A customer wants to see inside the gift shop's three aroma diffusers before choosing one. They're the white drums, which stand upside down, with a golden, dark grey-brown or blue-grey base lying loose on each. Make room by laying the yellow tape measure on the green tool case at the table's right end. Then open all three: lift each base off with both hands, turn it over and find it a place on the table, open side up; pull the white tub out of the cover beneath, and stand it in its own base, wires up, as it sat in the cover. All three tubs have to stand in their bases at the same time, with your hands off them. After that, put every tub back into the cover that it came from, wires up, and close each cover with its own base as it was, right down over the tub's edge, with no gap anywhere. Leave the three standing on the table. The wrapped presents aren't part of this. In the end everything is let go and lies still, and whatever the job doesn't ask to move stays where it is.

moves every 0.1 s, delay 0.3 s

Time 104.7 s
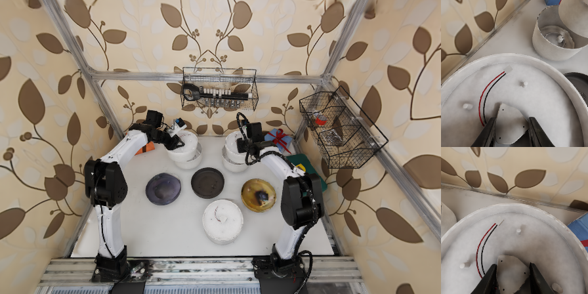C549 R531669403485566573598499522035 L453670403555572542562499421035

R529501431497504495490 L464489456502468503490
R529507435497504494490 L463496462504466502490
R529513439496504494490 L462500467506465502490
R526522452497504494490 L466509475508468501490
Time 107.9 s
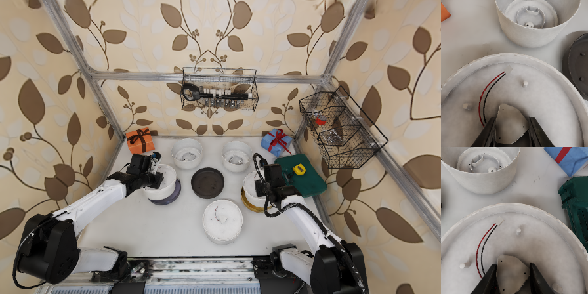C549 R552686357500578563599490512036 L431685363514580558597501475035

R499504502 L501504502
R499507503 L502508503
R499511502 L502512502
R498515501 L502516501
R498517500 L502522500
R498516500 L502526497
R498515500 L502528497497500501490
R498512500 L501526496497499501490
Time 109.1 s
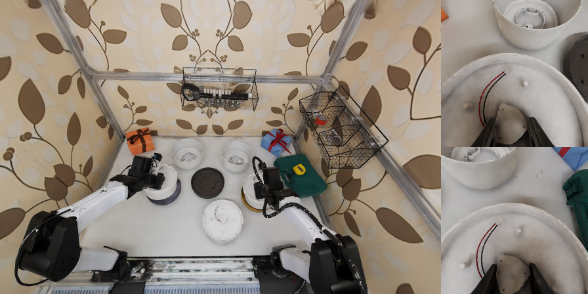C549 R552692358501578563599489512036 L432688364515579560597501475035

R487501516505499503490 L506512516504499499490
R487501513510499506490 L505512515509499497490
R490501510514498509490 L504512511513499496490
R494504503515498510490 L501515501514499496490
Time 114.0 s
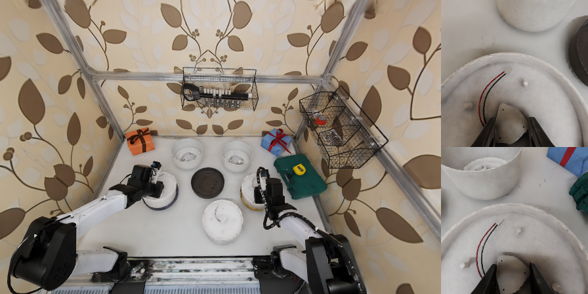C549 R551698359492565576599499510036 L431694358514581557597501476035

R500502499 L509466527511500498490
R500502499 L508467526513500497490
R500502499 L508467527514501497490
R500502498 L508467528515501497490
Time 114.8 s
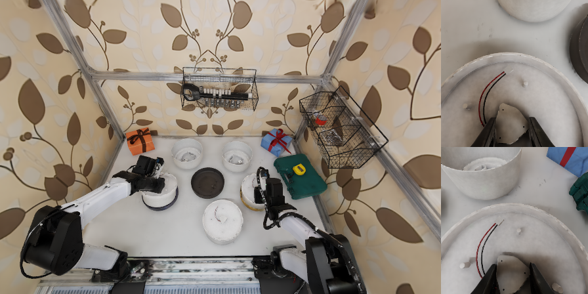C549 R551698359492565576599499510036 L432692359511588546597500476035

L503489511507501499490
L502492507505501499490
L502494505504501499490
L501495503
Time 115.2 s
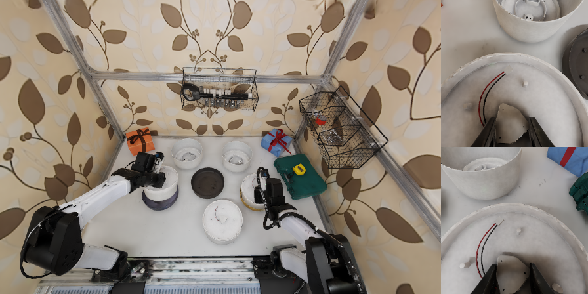C549 R551698359492565576599499510036 L433687364512584553597501476035

L500497500
L500499498
L499500498
L499502498
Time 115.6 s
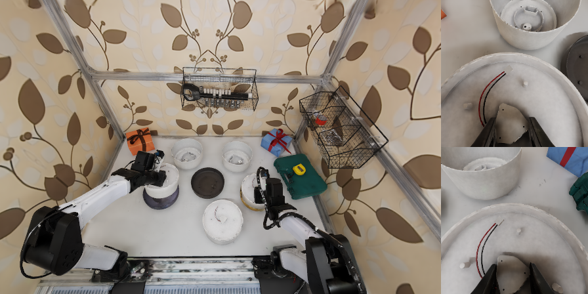C549 R551698359492565576599499510036 L434685365513581556597501475035

L500503498
L500503498
L499503498
L499503498
L500503498
L500503498
L500502498
L499503498
L498503494
L496503490
L492503483
L490502478
L491502481
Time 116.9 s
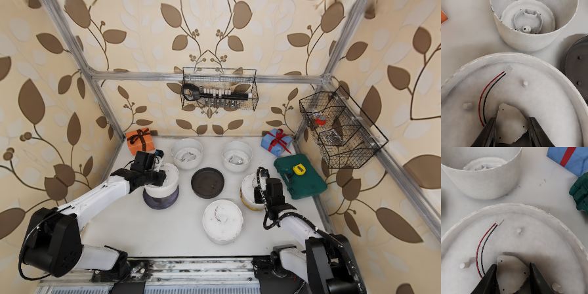C549 R551698359492565576599499511036 L434685365513581557597501475035

L492502486
L494503493
L496505495
L497505496
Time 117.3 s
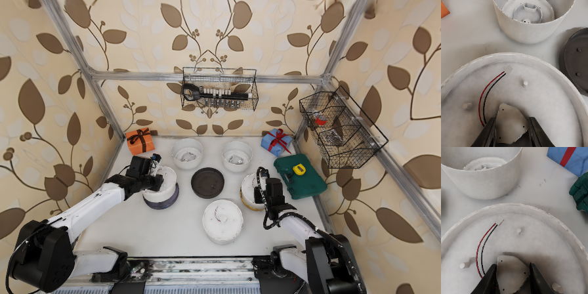C549 R551698359492565576599499511036 L432684360514580558597502475035

L498504497
L498503497
L498503497
L498503498
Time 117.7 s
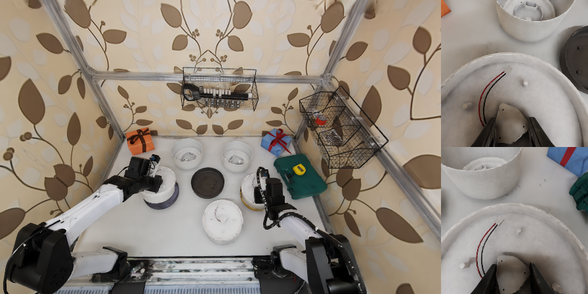C549 R551698359492565576599499511036 L431684359514581558597502475035

L498502498
hold
hold
hold
hold
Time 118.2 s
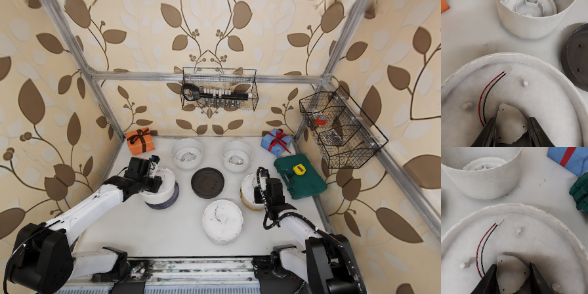C549 R551698359492565576599499511036 L431685358513581557597501475035

L501502502
L501503503502499500490
L501507504
L501509505
L502509506503500499490
L503509507504500499490
L503511506503500499490
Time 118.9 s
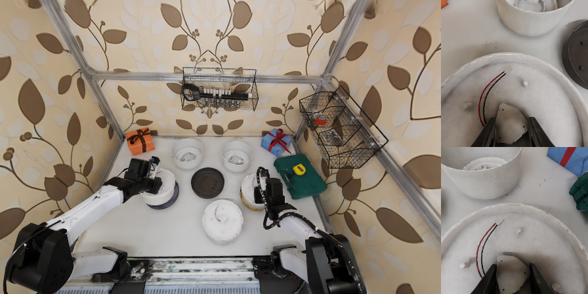C549 R551698359492565576599499511036 L430686357513582556597501475035

L502511506
L502508507
L502507507
L503505509
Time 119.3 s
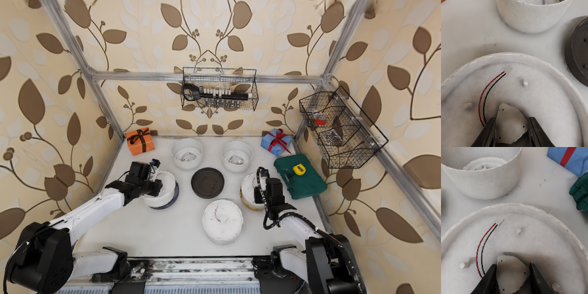C549 R551698359492565576599499511036 L430690357514581557597501475035

L503504512502499500490
L506502519504499499490
L508499525507499498490
L508497523513500496490
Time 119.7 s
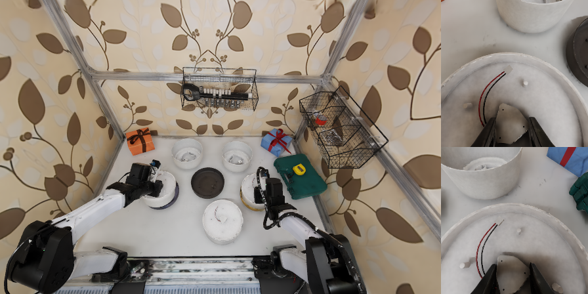C549 R551698359492565576599499511036 L431692357514580558597501475035

L507496520518500495490
L504501510518500494490
L502501504516500495490
L500499502514499496490
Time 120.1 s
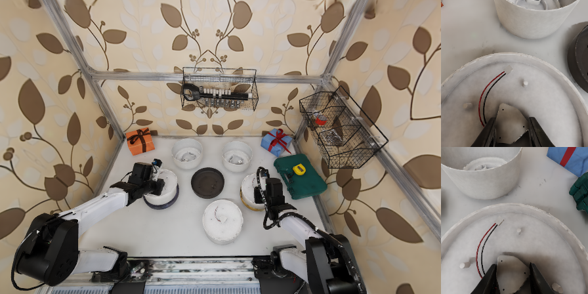C549 R551698359492565576599499511036 L432694361515577561597501475035

L499504497509499497490
L499502499506499498490
L500501501504499499490
L500501502
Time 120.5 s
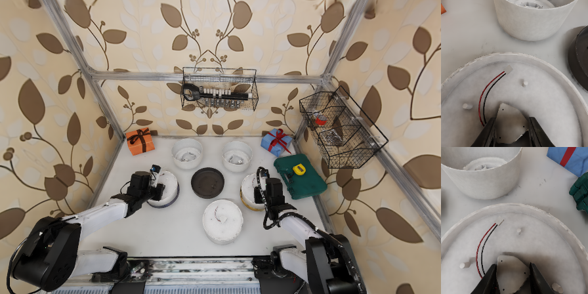C549 R551698359492565576599499511036 L431697359517570570597501475035

L500501502
L500501502
L500501502
L500502501
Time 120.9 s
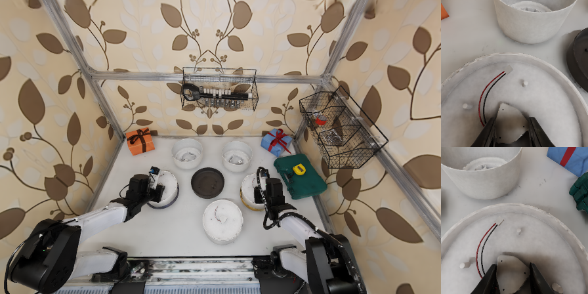C549 R551698359492565576599499511036 L431698359518567572597501475035

L500502501
L500502501
L500502501
L500502500
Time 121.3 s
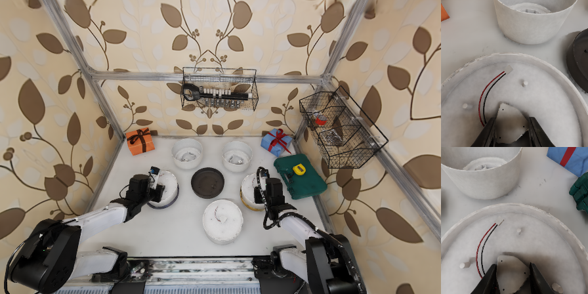C549 R551698359492565576599499511036 L431697359518566573597501475035

L500502499
L500502499
L499502499
L499502499
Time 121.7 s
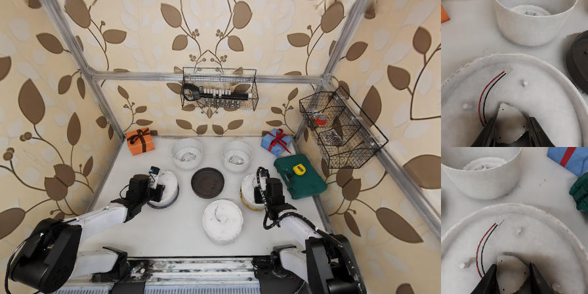C549 R551698359492565576599499511036 L431697359518565574597501475035

L499502499
L499502499
L499502499
L499502499
L500502499
L500502499
L500502499
L499502499
L499502499
L499502499
R500501500500500500519 L500502498498501500519
R500500500500500500519 L500502498499501500519
R500501499499499500515 L501501499499501500515
hold
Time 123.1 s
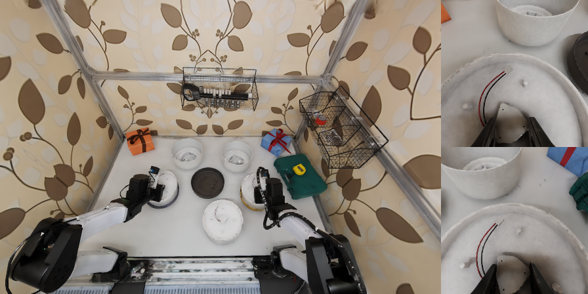C549 R551698359493565576599499510037 L431697360518565574597501476037

hold
hold
R500500495497499500500 L499500495497501501500
R501499490493499500500 L498499491494501501500
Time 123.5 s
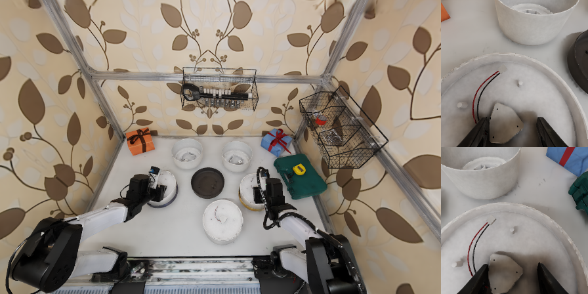C549 R551698359493565576599499510053 L431698359518566573597501476053

R501487486492499500500 L497487489494500501500
R502475485491499499500 L497475488495500501500
R491465480492493499500 L498462494499500500500
R481453479495487499500 L501451503505500498500
R462455470495477499500 L503453509508500497500
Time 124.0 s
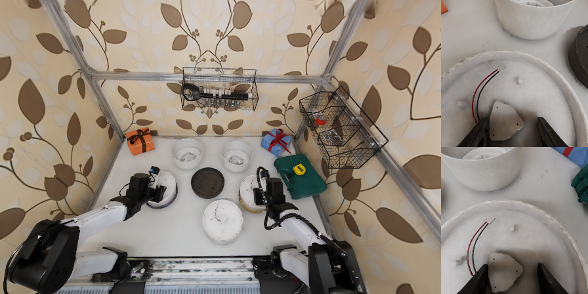C549 R551698355493571570599499511053 L430697357516571569597501476053

R450463461494471499500 L503460510509500497500
R443472454492468497500 L503472509508500497500
R442475454492468496500 L503477508508500498500
R439472458495468496500 L503478508508500497500
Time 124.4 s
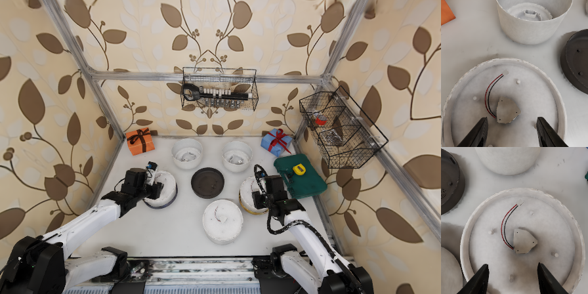C549 R544690344485580558596499527053 L430688356516572568597501476053

R437470463497469497500 L503477509509500497500
R444478476500476500500 L504477510509500497500
R452487488503483503500 L504476510510500497500
R469493502505493505500 L504478510509500497500
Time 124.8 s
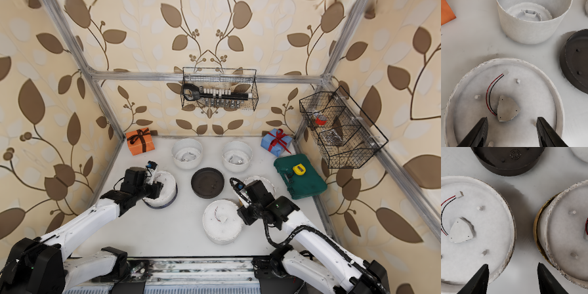C549 R525686324472590534576499565053 L430687356516573567597501476053

R478494510507499507500 L503483509507500497500
R483489516508502509500 L502490507504500498500
R483488517509502510500 L501496503
R483486517509502510500
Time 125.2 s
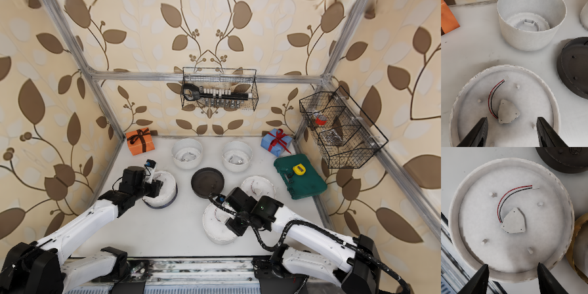C549 R515688314472594521560500580053 L430683357517569571597501476053

R483485518509502510500
R483484518509502510500
R483484517509502510500
R484484516508502510500
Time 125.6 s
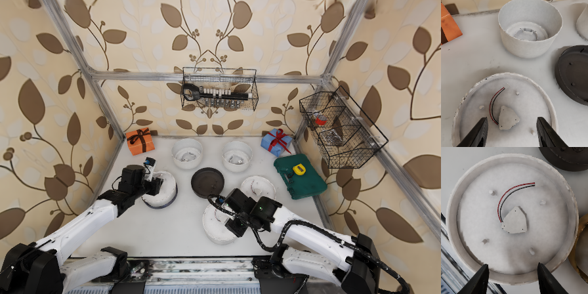C549 R515689314473594521560500580053 L431681358518566573597501476053

R486486514507502508500
R489489511505501506500
R492492508503501505500
R494494505502501503500
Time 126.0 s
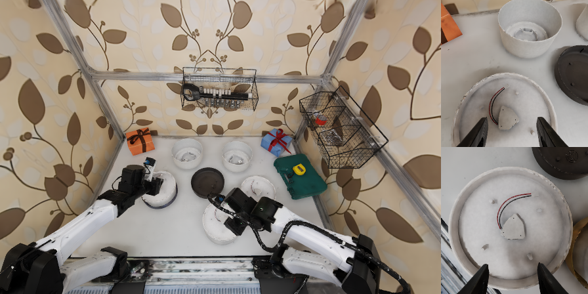C549 R513687315469592524560499580053 L431681358518566573597501476053

R496495503
R498496501
R500498501
hold
